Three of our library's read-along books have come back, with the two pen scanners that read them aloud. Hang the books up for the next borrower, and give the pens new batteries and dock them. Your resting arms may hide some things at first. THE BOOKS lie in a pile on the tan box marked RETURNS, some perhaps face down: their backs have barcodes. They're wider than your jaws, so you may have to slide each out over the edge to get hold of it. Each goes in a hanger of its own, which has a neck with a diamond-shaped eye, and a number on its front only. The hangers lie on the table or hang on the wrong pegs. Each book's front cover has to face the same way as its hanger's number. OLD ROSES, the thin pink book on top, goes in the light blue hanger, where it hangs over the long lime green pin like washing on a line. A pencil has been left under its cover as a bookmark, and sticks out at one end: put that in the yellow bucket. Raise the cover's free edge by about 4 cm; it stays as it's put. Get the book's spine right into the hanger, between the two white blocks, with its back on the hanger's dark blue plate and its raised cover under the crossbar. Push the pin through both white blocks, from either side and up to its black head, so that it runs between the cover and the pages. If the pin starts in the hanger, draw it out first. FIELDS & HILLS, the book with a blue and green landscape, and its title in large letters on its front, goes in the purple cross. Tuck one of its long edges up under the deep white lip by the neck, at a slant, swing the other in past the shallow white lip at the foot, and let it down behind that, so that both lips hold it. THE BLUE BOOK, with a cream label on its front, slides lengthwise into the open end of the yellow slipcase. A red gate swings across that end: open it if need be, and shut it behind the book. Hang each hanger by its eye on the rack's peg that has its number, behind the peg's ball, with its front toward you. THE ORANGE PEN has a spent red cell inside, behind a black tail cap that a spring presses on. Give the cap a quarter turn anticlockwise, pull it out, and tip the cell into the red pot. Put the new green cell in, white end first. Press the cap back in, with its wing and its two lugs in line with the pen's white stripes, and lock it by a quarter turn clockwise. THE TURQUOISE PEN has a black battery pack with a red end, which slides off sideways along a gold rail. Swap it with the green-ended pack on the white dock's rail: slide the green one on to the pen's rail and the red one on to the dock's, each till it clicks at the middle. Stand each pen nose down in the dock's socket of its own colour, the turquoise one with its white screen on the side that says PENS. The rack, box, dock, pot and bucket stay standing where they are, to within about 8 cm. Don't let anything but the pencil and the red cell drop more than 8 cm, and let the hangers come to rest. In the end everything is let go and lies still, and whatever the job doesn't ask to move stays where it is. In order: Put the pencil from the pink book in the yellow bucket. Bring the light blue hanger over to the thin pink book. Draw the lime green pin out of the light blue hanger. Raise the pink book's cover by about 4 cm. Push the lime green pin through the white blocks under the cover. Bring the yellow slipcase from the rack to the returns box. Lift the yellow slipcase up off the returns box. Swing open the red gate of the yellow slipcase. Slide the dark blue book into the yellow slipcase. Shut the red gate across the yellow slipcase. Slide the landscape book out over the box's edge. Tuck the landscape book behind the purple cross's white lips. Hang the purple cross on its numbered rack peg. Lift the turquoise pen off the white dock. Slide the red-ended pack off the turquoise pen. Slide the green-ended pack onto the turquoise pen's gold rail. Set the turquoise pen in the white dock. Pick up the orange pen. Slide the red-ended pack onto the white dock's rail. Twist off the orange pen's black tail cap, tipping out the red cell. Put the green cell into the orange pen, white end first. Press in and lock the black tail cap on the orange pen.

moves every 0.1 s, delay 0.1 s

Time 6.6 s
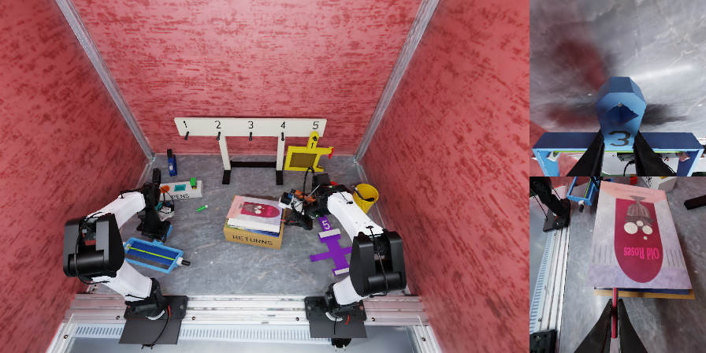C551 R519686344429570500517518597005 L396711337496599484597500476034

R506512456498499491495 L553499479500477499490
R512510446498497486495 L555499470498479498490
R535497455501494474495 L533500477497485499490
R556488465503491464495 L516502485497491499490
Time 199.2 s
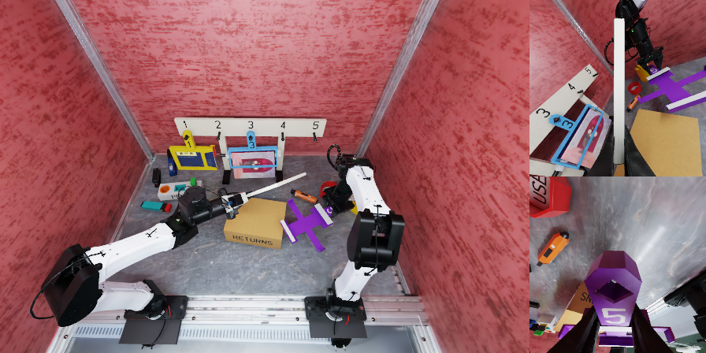C551 R562686355487599495539501408034 L490653354586513550533561428011

R497477502504534501490 L517481515547493525490
R497477503504534501490 L518479514547493525490
R497477503504535501490 L518477513547493524490
R497476504505534502490 L518477512547494524490
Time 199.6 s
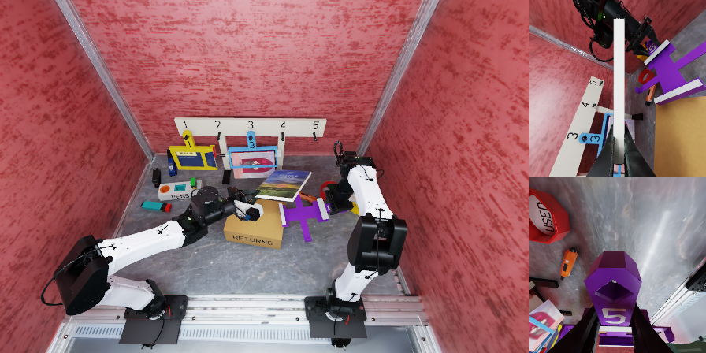C551 R562682356487599501507502400034 L497654356582515555511591459011

R496476504505532502490 L518477511547494524490
R495475504506530503490 L519475509545494522490
R495474505506529503490 L520473507544495520490
R496479503505520502490 L518482505531496509490
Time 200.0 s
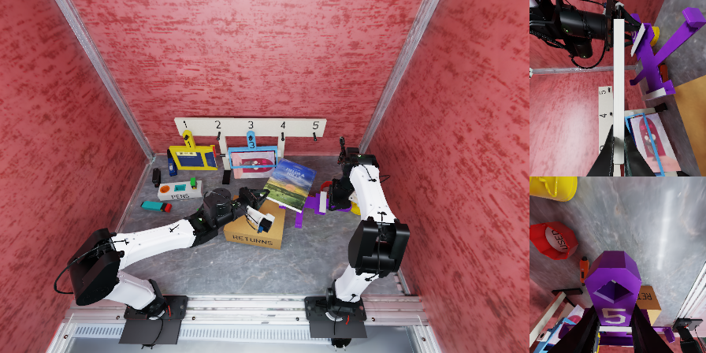C551 R563678358487599507476504403034 L505654356579514559484599497011

R496483501505512502490 L516493504518496500490
R496488498504506501490 L514506504509496496490
R496490497503503501490 L513515502505496495490
R496490497504501500490 L507509502504496495490
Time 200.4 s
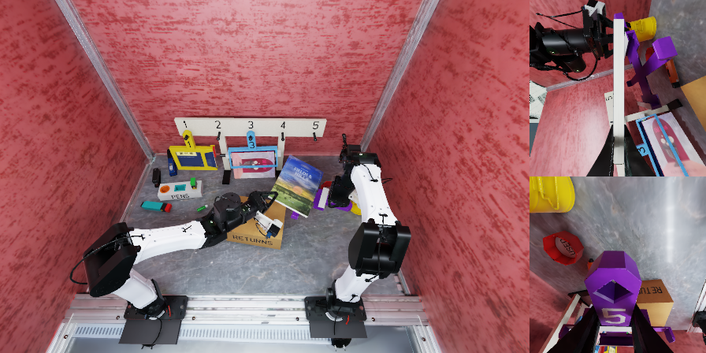C551 R563675359487599510462505408034 L511657356579512560476596513011

R496491497504500500490 L501500502504496495490
R496492498503499500490 L497487504505496494490
R497496499 L496482505505496493490
R497501500 L496485504504496494490
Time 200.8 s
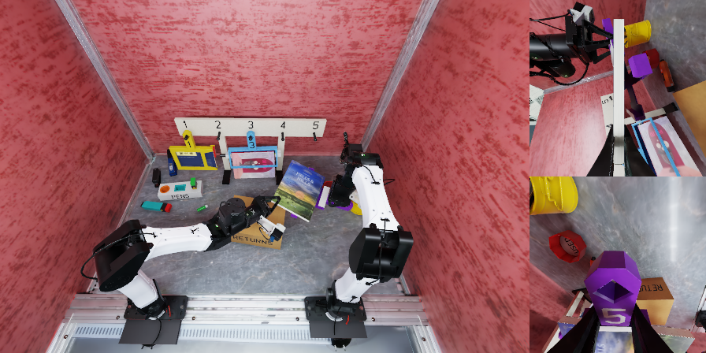C551 R562672359488598514461508408034 L513662355579512560475596513011

R499502500 L496487504504496495490
R499502500 L497488504503496495490
L498491502502498496490
R500502500 L499494501
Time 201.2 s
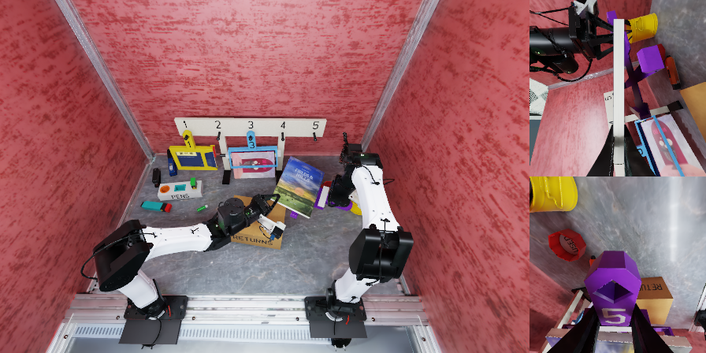C551 R562672359487598514462508408034 L513660356578508563478596515011

R500502500 L500498499
hold
hold
hold
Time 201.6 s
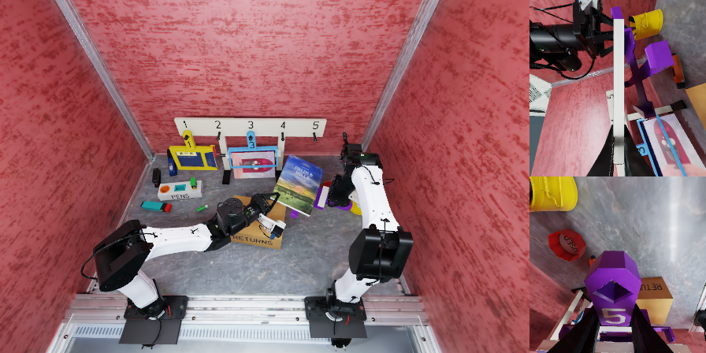C551 R562672359487598514462508408034 L512658356577505563480597516011

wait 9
L500507499497499501490
L501513497494498501490
L503515498494499501490
L503516500494499502490
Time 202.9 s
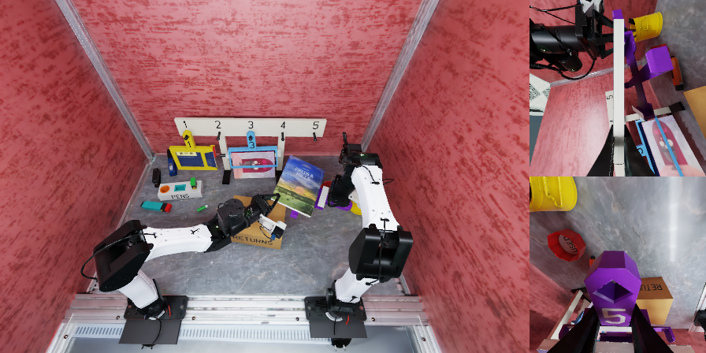C551 R562673359487598513462508408034 L513659355578506563481597514011

L503515506496499502490
L505516510497498502490
L504514510498498502490
L503507508
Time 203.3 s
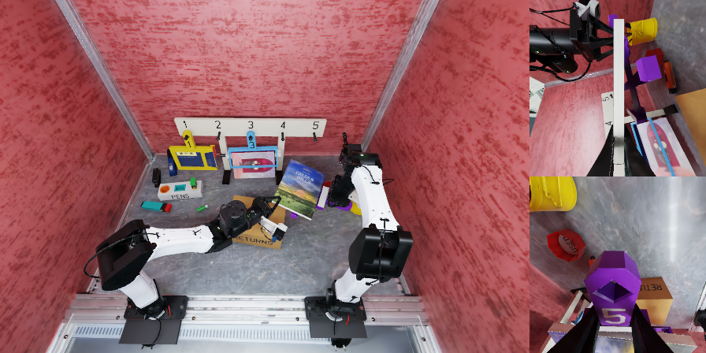C551 R562673359487598513462507408034 L514663355578510562480597510011

L502497506502499497490
L502496505504500494490
L502499505504500494490
L501503503504500494490
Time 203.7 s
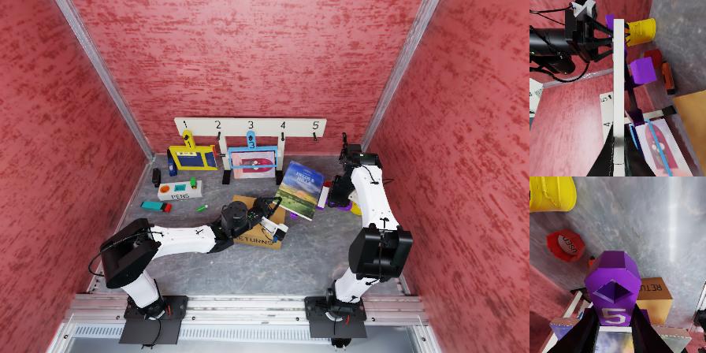C551 R562673359487598513462507408034 L515664355578508562481598511011

L500506502503500496490
L500507502503500497490
L500506503502500497490
L500506503502500497490
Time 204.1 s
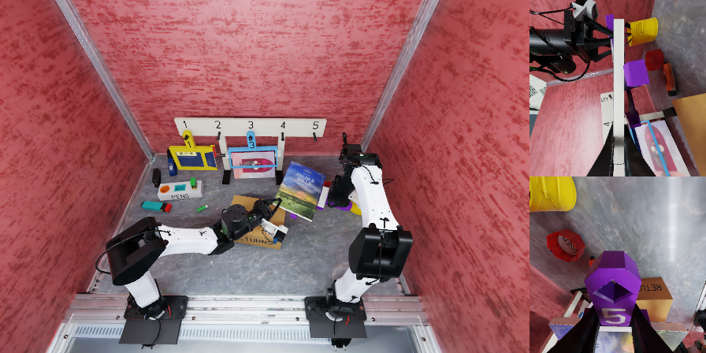C551 R562673359487598513462507408034 L515666355578505562484598512011

L500506502502500498490
L500505502
L500503502
L500503503
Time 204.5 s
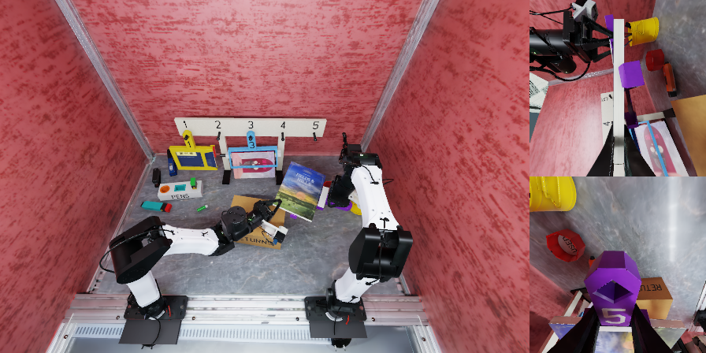C551 R562673359487598513462507408034 L515667355578503562485598513011

L501503502
L500503502
L500503502
L500503502
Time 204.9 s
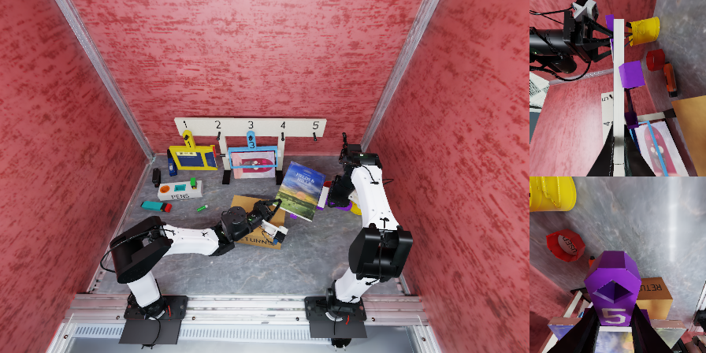C551 R562673359487598513462507408034 L515667355578503562486598514011

L500502501
hold
hold
hold
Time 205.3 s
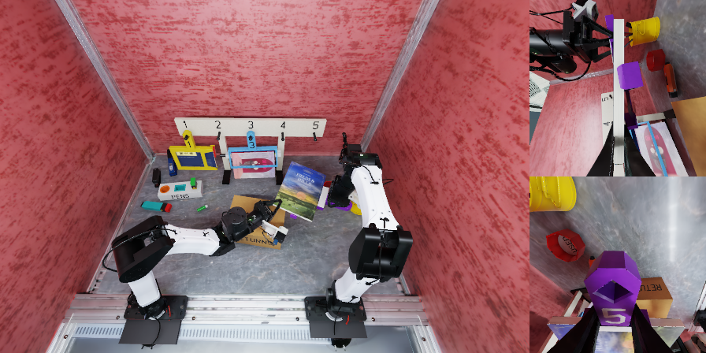C551 R562673359487598513462507408034 L515668356578502562486598514011

hold
R497499502
R494499503500501500490
R492499504
R491499505
R493499505
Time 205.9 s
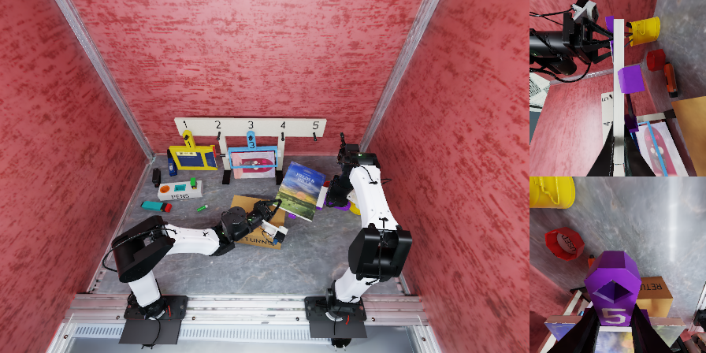C551 R560673359487598513462507408034 L515668356578502562486598514011

R492499506
R491500506
R492500505
R495500504
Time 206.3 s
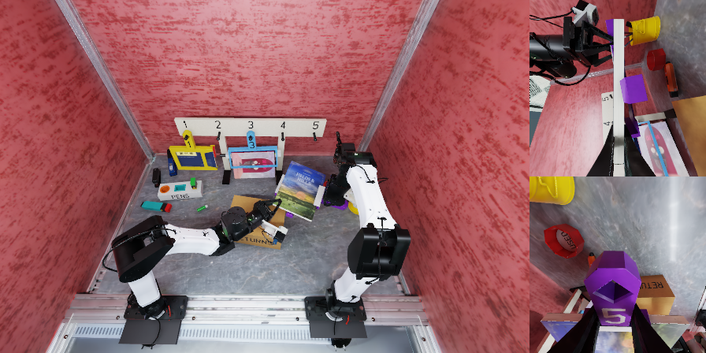C551 R558673360488598513462508408034 L515667356578502562486598515011

R498499503
R498499503
R498499503
R499499503
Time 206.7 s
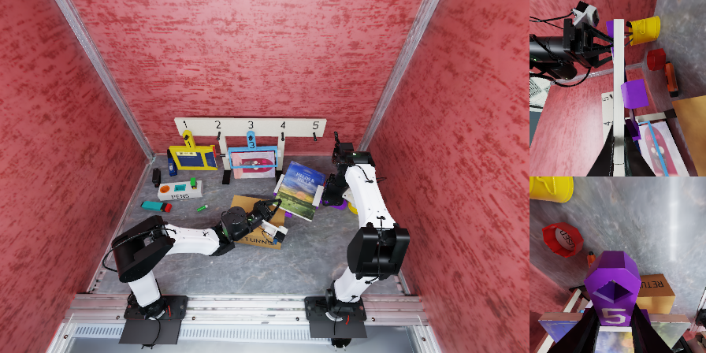C551 R557673360488598513462507408034 L515667356578502562486598515011

R499499502
L501501499
hold
hold
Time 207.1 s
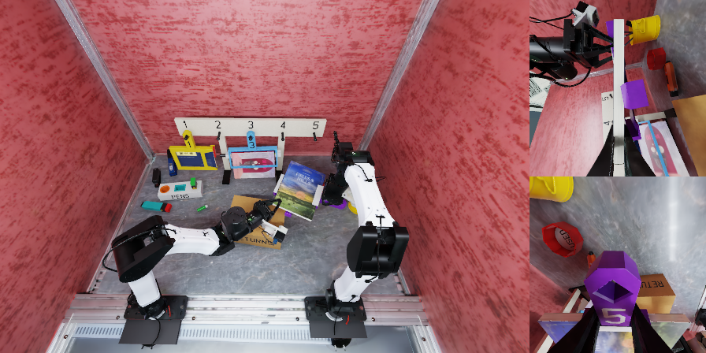C551 R557673360488598513462507408034 L515667356578502563486598515011

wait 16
L501501500499501496490
L501500499498502492490
L501503499497502489490
L501505498497502488490
L500506498496502487490
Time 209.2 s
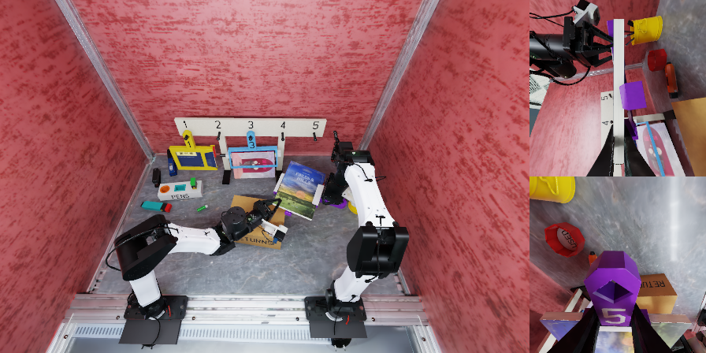C551 R557673361488598513461508408034 L515668357578500562490599513011

R499501499 L499506498496502487490
R499501499 L499510498496502489490
R498501499 L499511498496502491490
R498501499 L499511498496502493490
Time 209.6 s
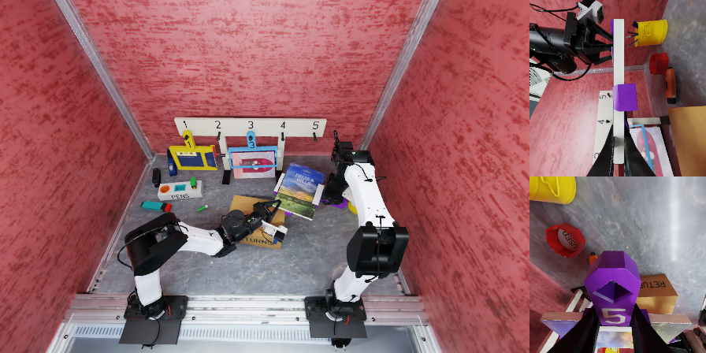C551 R557673361489598513461508408034 L515671357578495562499600509011

R498501499 L499508498497501495490
R498501499 L499506497497501497490
R499501499 L499505497498501498490
R499501499 L499505497498501498490
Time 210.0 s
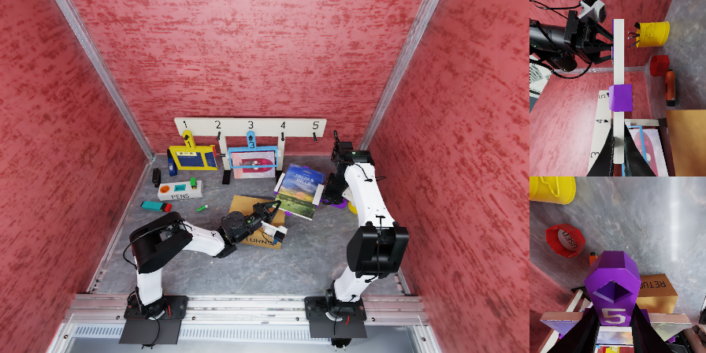C551 R557673361489598513460508409034 L515672357579494562502600508011

R501501498500498501490 L499505497498501498490
R504501496 L499505497498501498490
R507501496 L500505498
R509501495 L500504498
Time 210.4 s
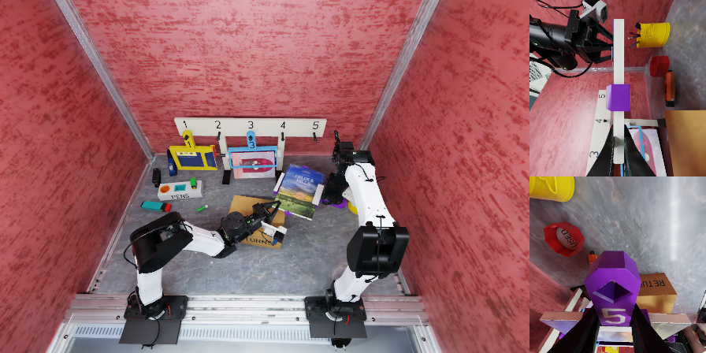C551 R557673361487598513461507408034 L515673357579493561503600507011

R511501494 L500503498
R512500493 L499503499
R510499494 L499502500
R509498495 L498502502
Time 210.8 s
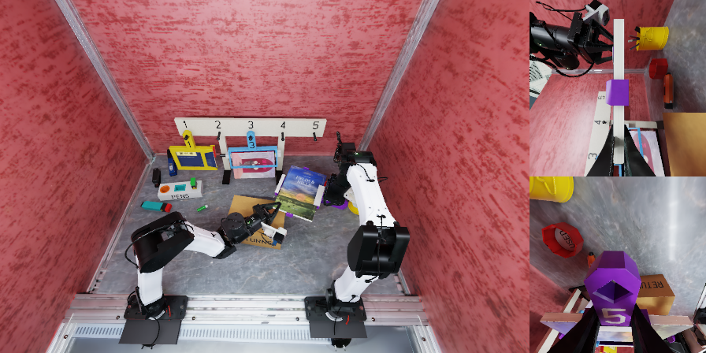C551 R558673360486598512463506407034 L515673356580493560504600506011

R507498496 L498501503
R507498495 L498501502
R507498495 L498501503
R507498495 L498501502
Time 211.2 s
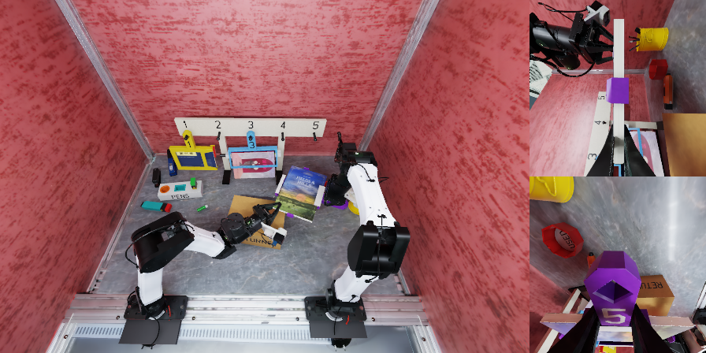C551 R559674360486598512463506407034 L515673356580493560504600506011

R506497496 L499501502
R505496497 L499500502
R504496498 L499500502
R503498499 L499501502
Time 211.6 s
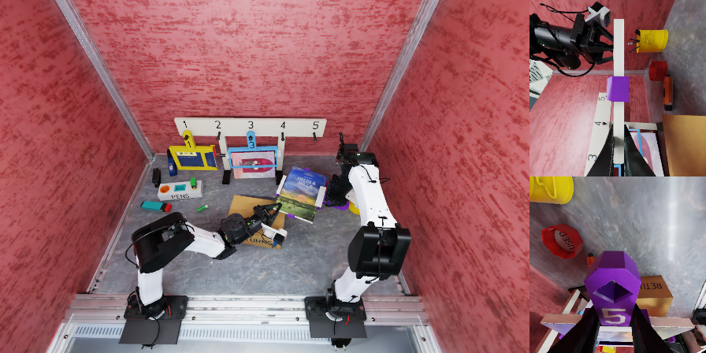C551 R559673359486598513463507407034 L516673355580493559505600506011

R503499499 L499502502
R503499499 L499502502
R502500500 L499502503
R502500500 L498502503
R502500500 L499502503
L499502503
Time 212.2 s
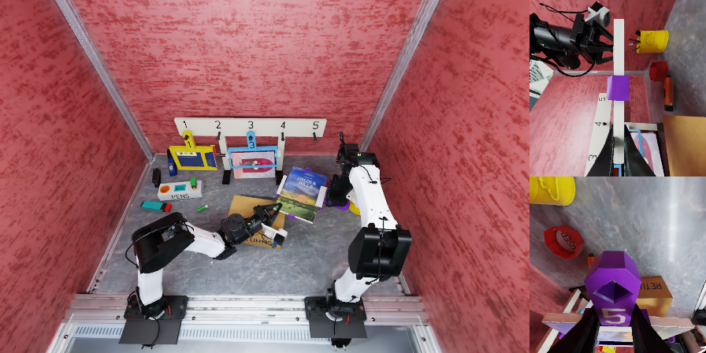C551 R560673359487598513463507407034 L516673355581492559505600506011

L499502502
L499501502
L499501502
L499500502
L499500502
L499500502
L499500502
L499500502
hold
R497500506502500501490 L503496496502502500525
R494500510504500502490 L506493490503505499525
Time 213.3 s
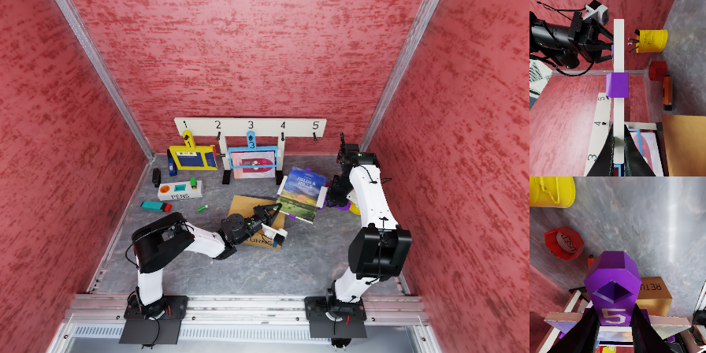C551 R560673359487598513463507407034 L516674355580493559504600506013

R495500510503500502490 L507492490503506499520
R495500508503500502490 L508491488504507499500
R494501506 L494496478502507500500
R494501505 L481501469501507501500
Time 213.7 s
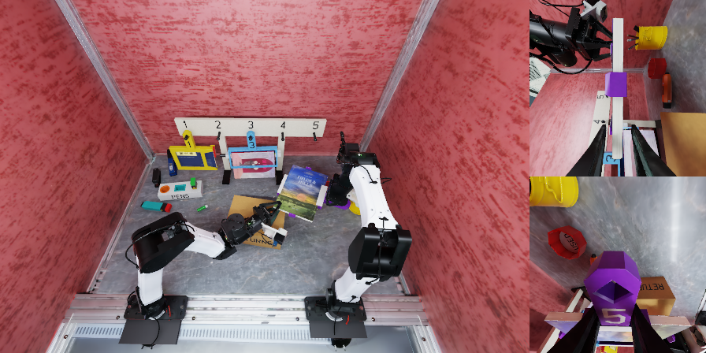C551 R560673360487598515462509408034 L515674356579494561503600505034

R494501504 L462514477494503509513
R494501504 L453518492489499514513
R499483513504496498490 L446522507485494518508
R504465522507492492490 L443525512482492519500
